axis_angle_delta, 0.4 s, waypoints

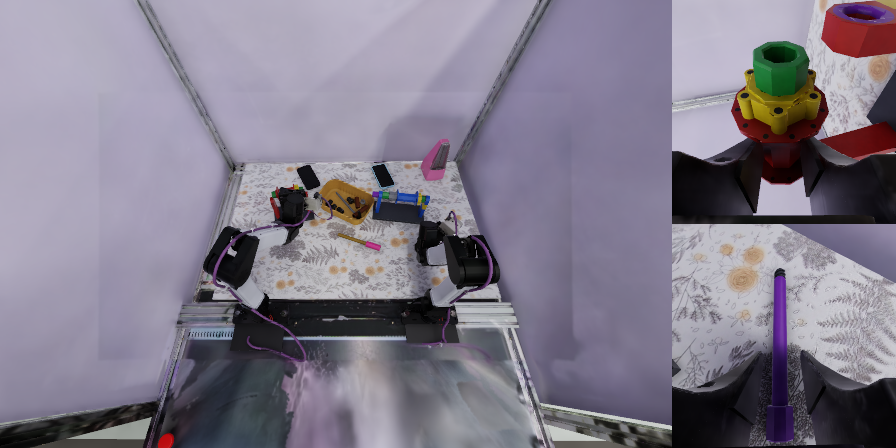R 301 -419 34, 54 -76 -35, -81 -59 3, 37. L 440 238 165, 95 18 -27, -26 -6 -96, 34. Camera -174 11 958, 51 2 -86, 1 -100 -2

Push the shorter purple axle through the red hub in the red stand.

right position: 0.7 -0.8 -1.6; rotation: 0.15 -0.98 -0.09 1.8; gripper: 3.6
left rotation: -0.38 0.87 -0.32 0.1; gripper: 0.0
